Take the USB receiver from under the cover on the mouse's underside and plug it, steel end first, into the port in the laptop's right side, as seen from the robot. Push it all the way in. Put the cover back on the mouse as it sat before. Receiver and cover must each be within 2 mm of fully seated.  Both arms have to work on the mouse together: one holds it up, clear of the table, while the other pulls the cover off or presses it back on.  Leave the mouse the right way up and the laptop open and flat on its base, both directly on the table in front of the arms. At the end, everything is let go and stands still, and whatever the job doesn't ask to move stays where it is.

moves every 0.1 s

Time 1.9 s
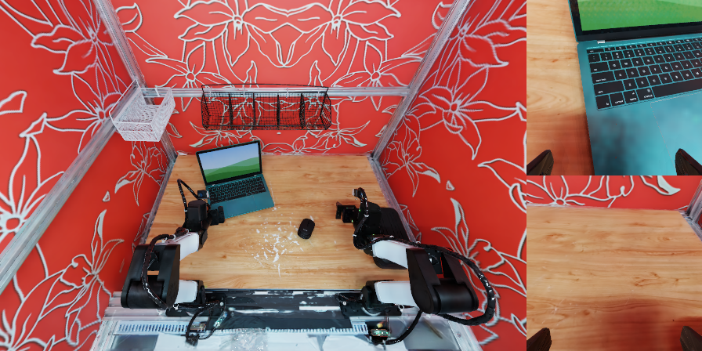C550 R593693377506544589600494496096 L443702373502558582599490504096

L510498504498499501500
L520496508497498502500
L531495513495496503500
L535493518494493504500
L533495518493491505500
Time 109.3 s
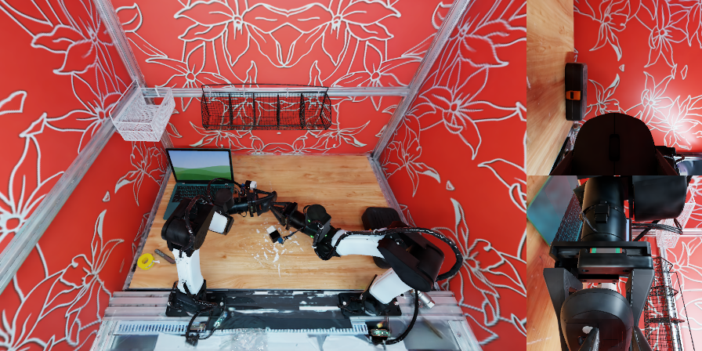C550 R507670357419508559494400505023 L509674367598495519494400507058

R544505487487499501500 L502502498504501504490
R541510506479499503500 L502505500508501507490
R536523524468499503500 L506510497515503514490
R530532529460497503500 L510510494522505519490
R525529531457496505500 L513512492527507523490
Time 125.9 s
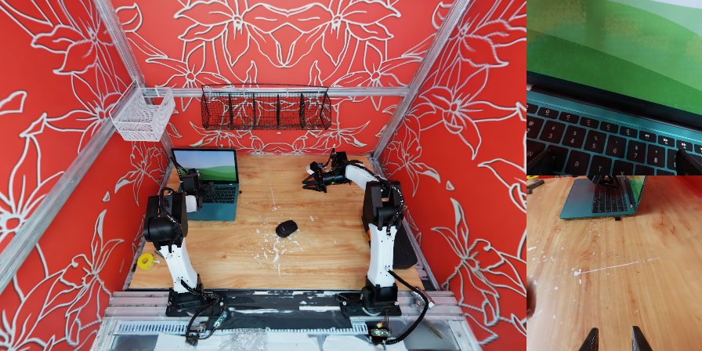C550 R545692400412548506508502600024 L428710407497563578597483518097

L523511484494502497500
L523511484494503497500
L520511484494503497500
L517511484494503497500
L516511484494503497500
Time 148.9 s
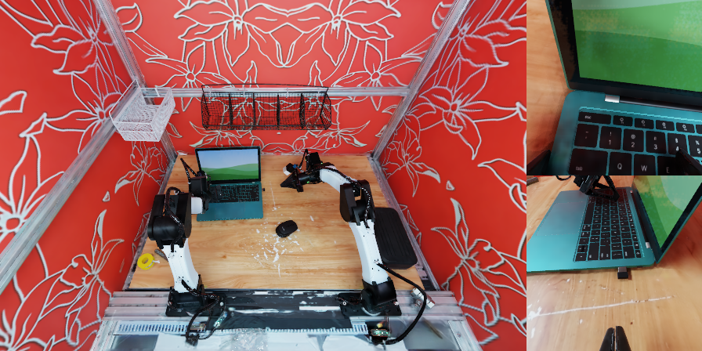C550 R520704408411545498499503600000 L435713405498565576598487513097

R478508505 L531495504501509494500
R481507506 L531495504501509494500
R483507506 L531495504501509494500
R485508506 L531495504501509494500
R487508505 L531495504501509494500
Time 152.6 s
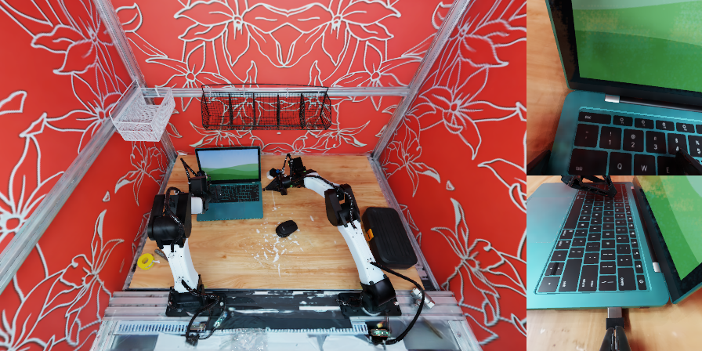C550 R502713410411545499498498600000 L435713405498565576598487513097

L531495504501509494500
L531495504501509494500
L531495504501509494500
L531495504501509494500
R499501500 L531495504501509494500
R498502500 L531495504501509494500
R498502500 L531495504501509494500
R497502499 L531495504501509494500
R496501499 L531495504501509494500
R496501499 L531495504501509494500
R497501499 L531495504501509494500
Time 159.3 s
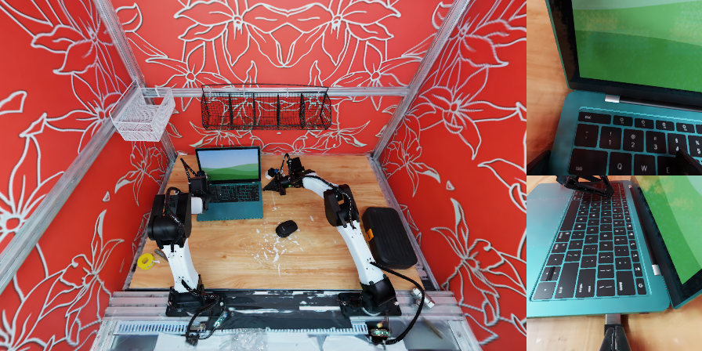C550 R501713410411546500500500600000 L435713405498565576598487514097

R493493497 L531495504501509494500
R493493497 L531495504501509494500
R493493497 L531495504501509494500
R493493497 L531495504501509494500
R494493497502498502500 L531495504501509494500
R493493497502498502500 L531495504501509494500
R493493497502498502500 L531495504501509494500
R493493497502498502500 L531495504501509494500
R493493497502498502500 L530495504501509494500
R493493497502498502500 L531495504501509494500
R493492497502498502500 L531495504501509494500
R493491497502498502500 L531495504501509494500
R492491497502498502500 L531495504501509494500
R492490497502498502500 L531495504501509494500
R492490497502498502500 L531495504501509494500
R491489497502498502500 L531495504501509494500
R491489497502498502500 L531495504501509494500
R491489497502498502500 L531495504501509494500
R491489497503498502500 L531495504501509494500
R491489497503498502500 L531495504501509494500
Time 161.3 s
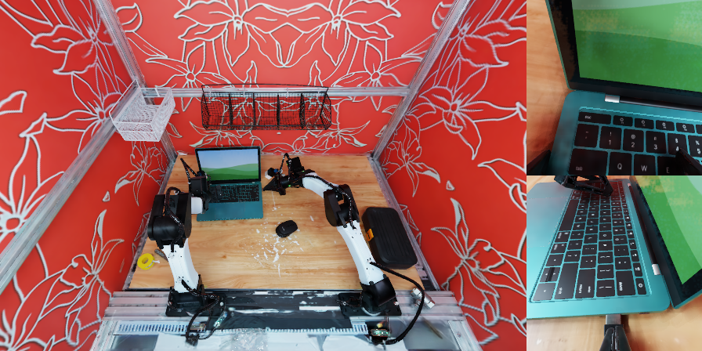C550 R501713410412547500501501600000 L435713405498565576598487514097

R491489497503498502500 L531495504501509494500
R491489497503498502500 L531495504501509494500
R492489497503498503500 L531495504501509494500
R491489497503498503500 L531495504501509494500
R491490497503497503500 L531495504501509494500
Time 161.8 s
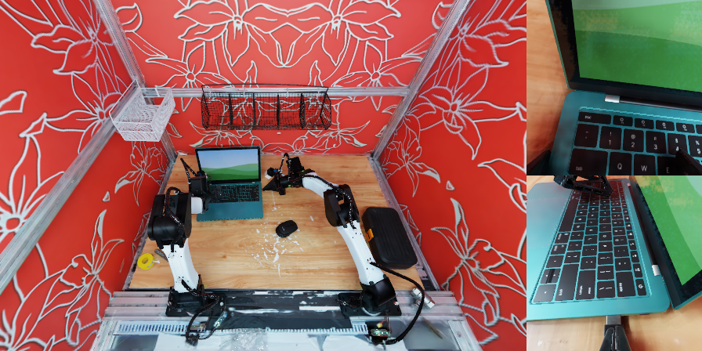C550 R501713410412548501501501600000 L435713405498565576598487514097

R492490497503497503500 L531495504501509494500
R494492497502498503500 L531495504501509494500
R494492497502498503500 L531495504501509494500
R493492497502498503500 L531495504501509494500
R491492497502497503500 L531495504501509494500
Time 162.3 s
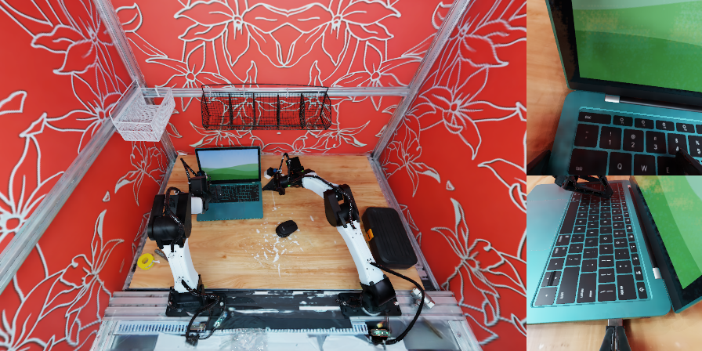C550 R500712410412548501501501600000 L435713405498565576598487514097

R491491497503497503500 L531495504501509494500
R490491497503497503500 L531495504501509494500
R489490497503497503500 L531495504501509494500
R488490497503497502500 L531495504501509494500
R487489497503497503500 L531495504501509494500
R486489497503497503500 L531495504501509494500
R486489497503497503500 L531495504501509494500
R486489497503497503500 L530495504501509494500
R486489497503497503500 L531495504501509494500
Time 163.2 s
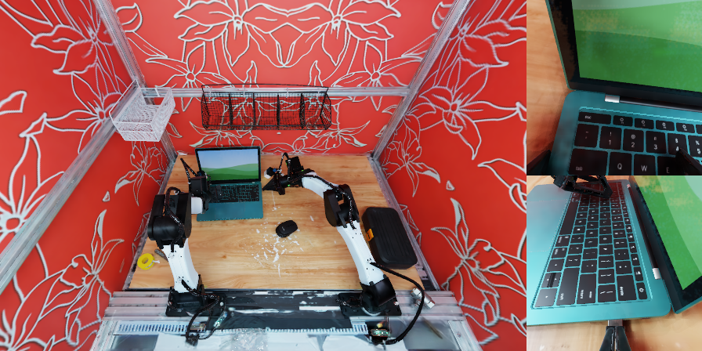C550 R500712410412548501502502600000 L435713405498565576598487514097

R486490497504497503500 L531495504501509494500
R486490497504497503500 L531495504501509494500
R487490497504497503500 L531495504501509494500
R487490497504497503500 L531495504501509494500
R487490497504497503500 L531495504501509494500
R485490496504497503500 L532495504501509494500
R484490496504497503500 L533495504501509494500
R483490496504497503500 L534495504501509494500
R482490496504496503500 L535495504501509494500
R481490496504496503500 L537495504501509494500
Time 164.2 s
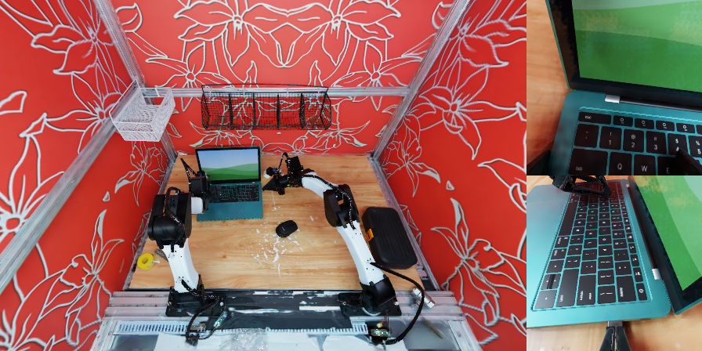C550 R499712410413548501502502600000 L435713405497565576598488514097

R479490495504496504500 L538495504501509494500
R484494497503497503500 L539495504501510493500
R502498509502501503500 L537494504501510493500
R516499521502505502500 L535495504500510494500
R522499526502506502500 L534495504500510494500
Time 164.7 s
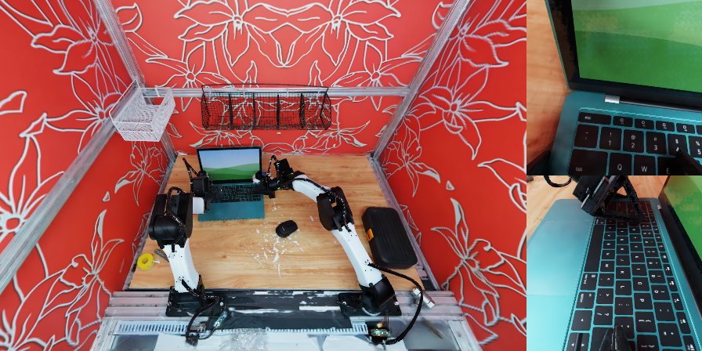C550 R487710402412547494493501600000 L436713405498565576598488514097

R521500524502506502500 L534495504500510494500
R520500523503505502500 L534494504501510494500
R520501522503505502500 L534495504501510494500
R518502519502504501500 L534495504501510494500
R512503512 L534495504501510494500
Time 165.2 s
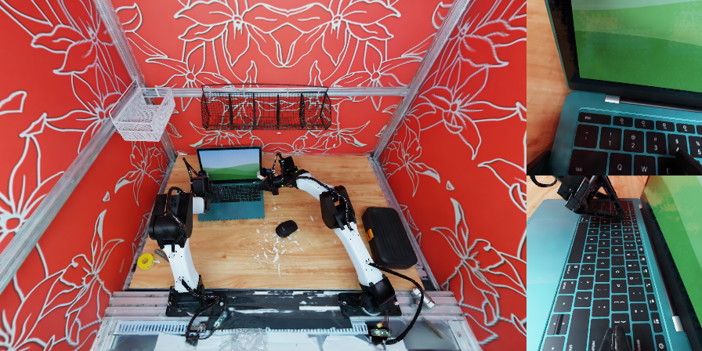C550 R493709408411546499498498600000 L436713405497565576598488514097

R504504503 L534495504501510494500
R497504498 L534495504501510494500
R495504497 L534494504501510494500
R496504497 L534494504501510494500
R496506496 L534495504501510494500
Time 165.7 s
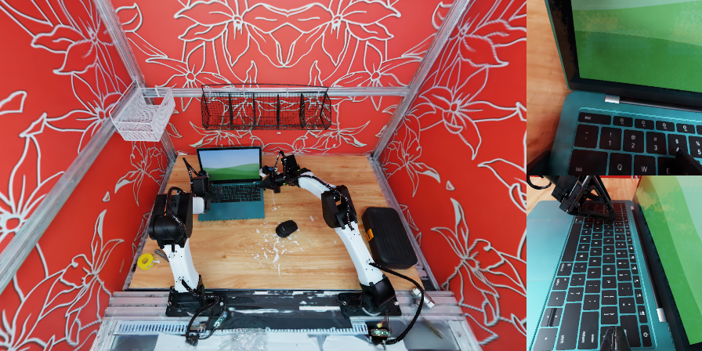C550 R494707409411545501499497600000 L436713405497565576598488514097

R498509495 L534495504501510494500
R499508497 L534494504501510494500
R501505498 L534495504501510494500
R502503499 L534495504501510494500
R501501500 L534495504501510494500
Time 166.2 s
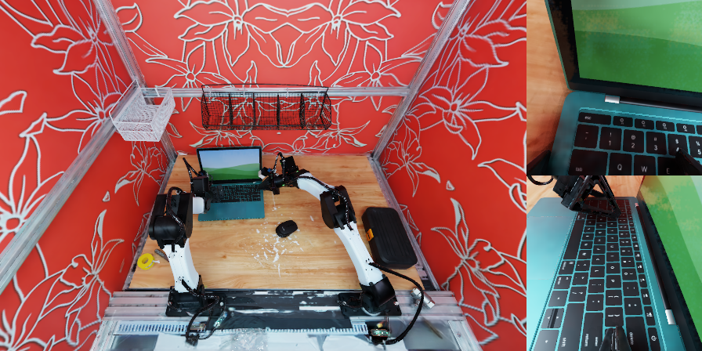C550 R493709408411545499498498600000 L436713405497565576598488514097

L534495504501510494500
L534495504501510494500
L534495504501510494500
R505501500 L534495504501510494500
R509500501 L534495504501510494500
R517500503 L534495504501510494500
R521500502 L534495504501510494500
R522499503 L534494504501510494500
R522496505 L534495504501510494500
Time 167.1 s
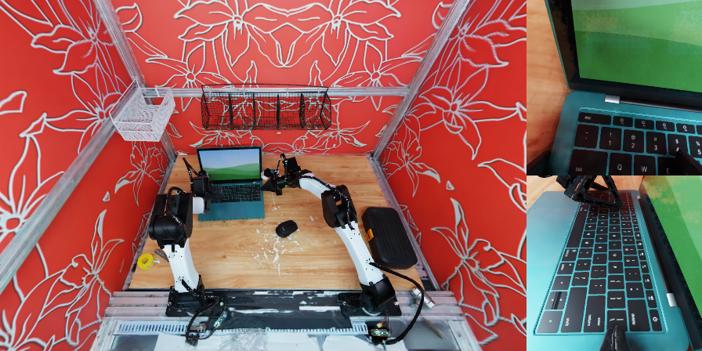C550 R497711408411545498497499600000 L436713405497565576598488514097

R519493504 L534495504501510494500
R517493503 L534495504501510494500
R515493502 L534495504501510494500
R514493502 L534495504501510494500
R513494502 L534495504501510494500
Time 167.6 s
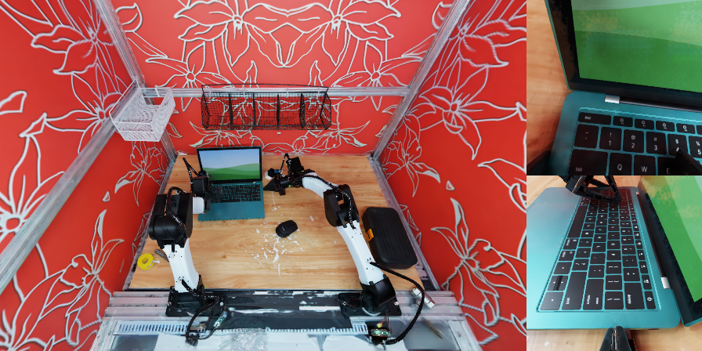C550 R500712409411545497496498600000 L436713405497565576598488514097

R513494503 L534495504501510494500
R513495503 L534495504501510494500
R513496504 L534495504501510494500
R511495503 L534495504501510494500
R510495503 L534495504501510494500
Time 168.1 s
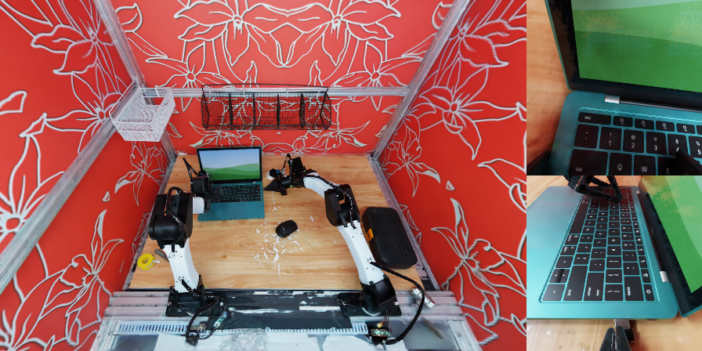C550 R502713409410544497496498600000 L436713405497565576598488514097

R509495503 L534494504501510494500
R508495503 L534494504501510493500
R508494503 L534495504501510494500
R507494502 L534495504501510494500
R506494502 L534495504501510494500
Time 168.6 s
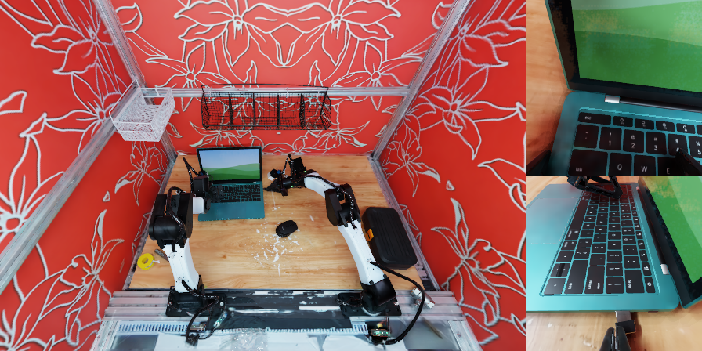C550 R504714409411545497496500600000 L436713405497565576598488514097

R504491503 L534495504501510494500
R501490504 L534495504501510493500
R500490503 L534495504501510494500
R499491503 L534495504501510494500
R499493502 L534495504501510494500
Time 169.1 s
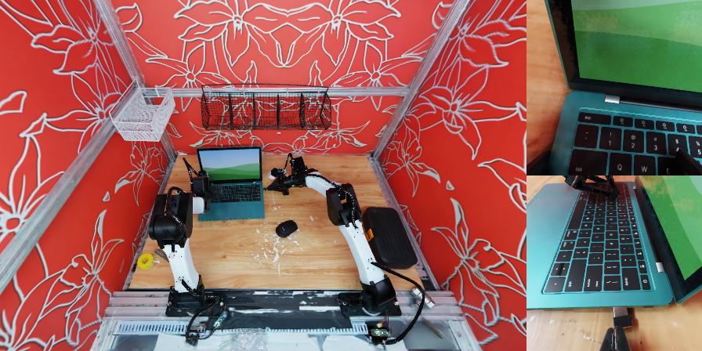C550 R504712409411546498498499600000 L436713405497565576598488514097

R499496501 L534495504501510494500
L534494504501510494500
L534494504501510494500
L534495504501510493500
R499499501500500501524 L534495504501510494500
R499499501500500501524 L534495504501510494500
R499499501500500501515 L534495504501510494500
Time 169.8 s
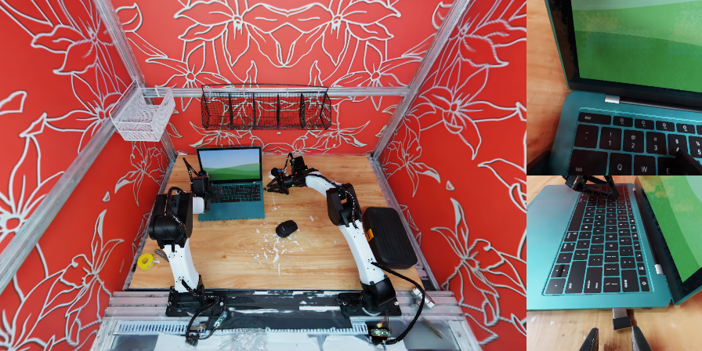C550 R504712409411546499498499600023 L436713405497565576598488514097

L534495504501510494500
L534495504501510494500
L534495504501510494500
R499501501 L534495504501510494500
L534495504501510493500
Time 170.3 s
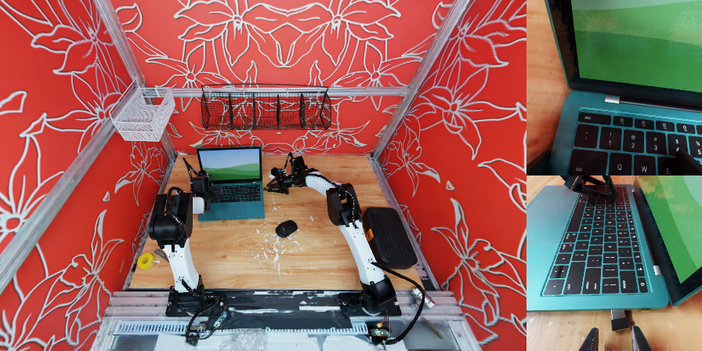C550 R504711410411546499498498600024 L436713405497565576598488514097

R500503502 L534495504501510493500
R499504504 L534495504501510494500
R498505504500500500500 L534495504501510494500
R498509503 L534495504501510494500
R497516499 L534495504501510494500
R496519498497500499500 L534494504501510493500
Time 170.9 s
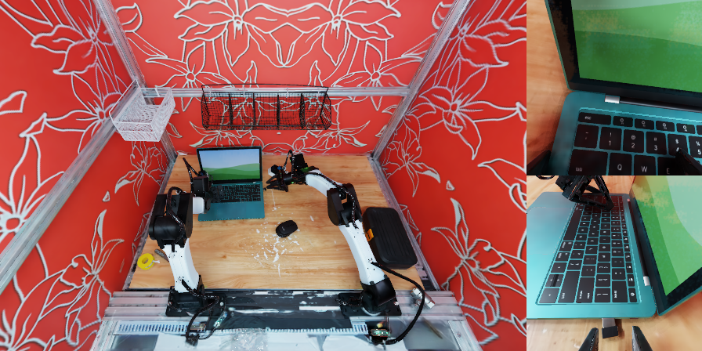C550 R503708412410544501498495600024 L436713405497565576598488514097

R495520498496500499500 L534495504501510493500
R495521497496500498500 L534495504501510494500
R496521498496500498500 L534495504501510494500
R497522498496500498500 L534495504501510494500
R498524497496500498500 L534495504501510493500
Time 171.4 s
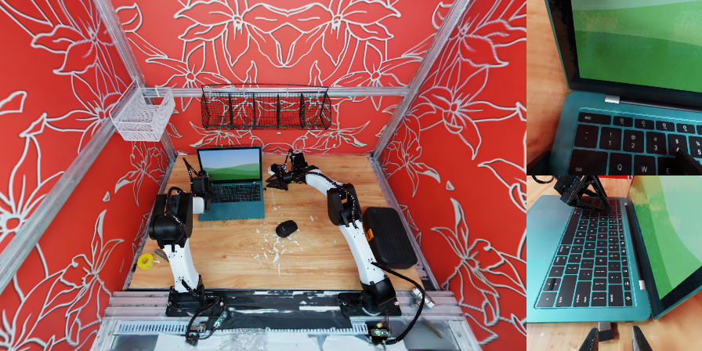C550 R503706413410544502499494600024 L436713405497565576598488514097

R498526496496500498500 L534495504501510493500
R498527496495500498500 L534495504501510494500
R499525496496500498500 L534495504501510494500
R499519496497500498500 L534495504501510494500
R498507498 L534495504501510494500
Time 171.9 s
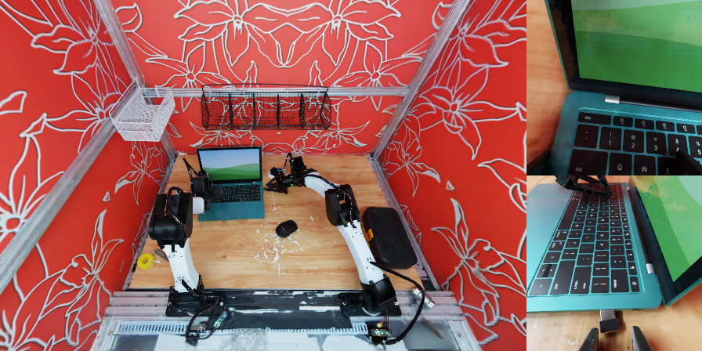C550 R503713412411545500499498600024 L436713405497565576598488514097

R498499499 L534495504501510494500
R498497499 L534495504501510493500
R499498500 L534495504501510493500
R500498500 L534495504501510494500
R501497500 L534495504501510494500
R501497500 L534495504501510493500
R501498500 L534495504501510493500
R501497500 L534495504501510494500
R500497500 L534495504501510494500
R500497500 L534495504501510493500
R500497501 L534495504501510493500
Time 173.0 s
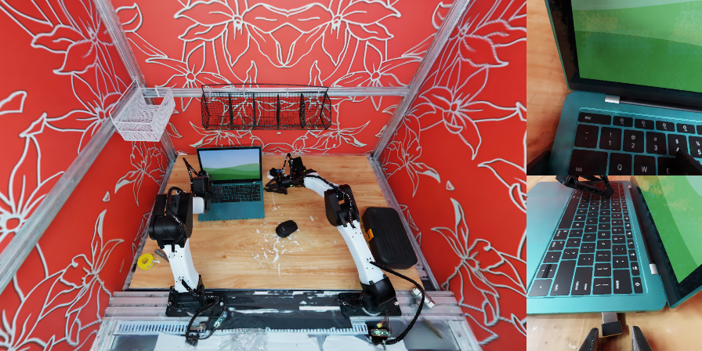C550 R503714411411545500499498600024 L436713405497565576598488514097

R500497500 L534495504501510494500
R500497500 L534495504501510494500
R500497500 L534495504501510493500
R501497500 L534495504501510493500
R500497500 L534495504501510493500
R500497500 L534495504501510494500
R500496500 L534495504501510494500
R499496499 L534494504501510494500
R498495498 L534495504501510493500
R497494498 L534494504501510493500
R497495499 L534495504501510494500
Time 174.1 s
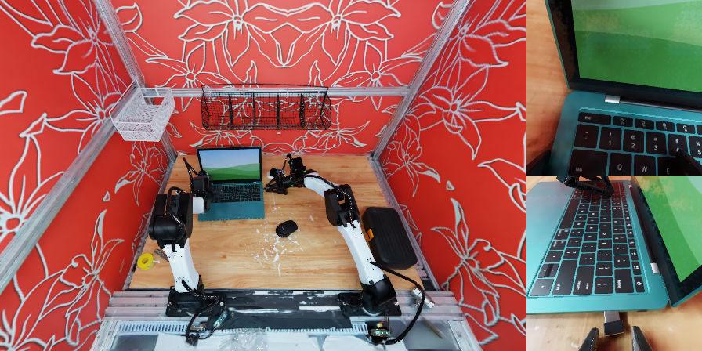C550 R503714411411546500499499600024 L436713405497565576598488514097

R496495499 L534495504501510494500
R497494500 L534494504501510493500
R497494500 L534495504501510493500
R497494500 L534495504501510494500
R497494500 L534495504501510494500
R497494500 L534495504501510494500
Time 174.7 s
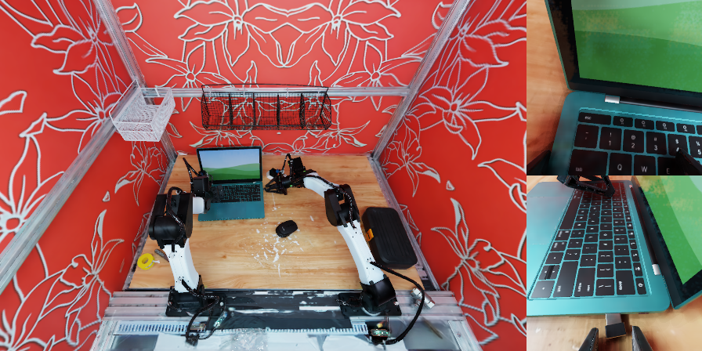C550 R502714411411546500499499600024 L436713405497565576598488514097

R498495501 L534495504501510494500
R499496501 L534495504501510494500
R500498502 L534495504501510493500
R500498501 L534495504501510493500
R500498502 L534494504501510494500
R500498501 L534495504501510494500
L534495504501510493500
L534494504501510493500
L534494504501510494500
L534495504501510494500
L534495504501510494500
L534495504501510493500
R500500501500500500494 L534495504501510493500
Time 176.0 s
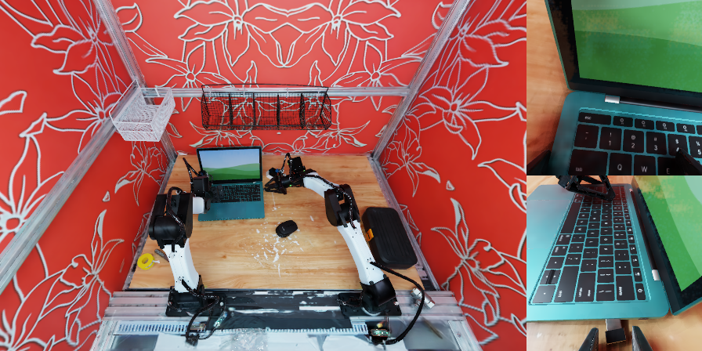C550 R502713411411546500499498600023 L436713405497565576598488514097

R500500500500500500494 L534495504501510493500
R500500500500500500488 L534495504501510494500
R500500500500500500490 L534495504501510494500
R500500500500500500493 L534495504501510493500
L534495504501510493500
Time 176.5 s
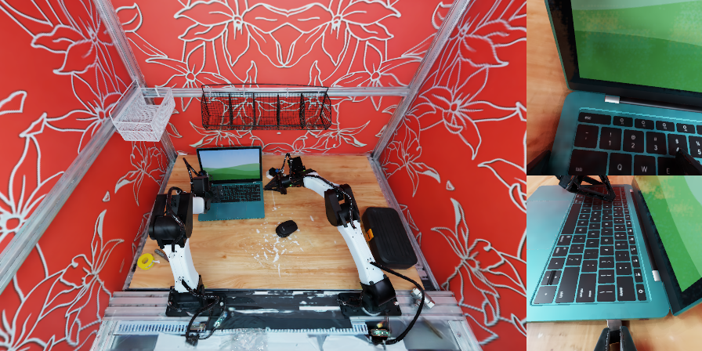C550 R502712410411545500499498600006 L436713405497565576598488514097

L534494504501510493500
L534495504501510493500
L534494504501510493500
L534495504501510494500
L534495504501510494500
L534495504501510493500
L534495504501510493500
L534495504501510494500
L534495504501510494500
L534495504501510493500
L534494504501510493500
L534495504501510493500
R500501500500500500518 L534495504501510494500
R500501500500500500518 L534495504501510493500
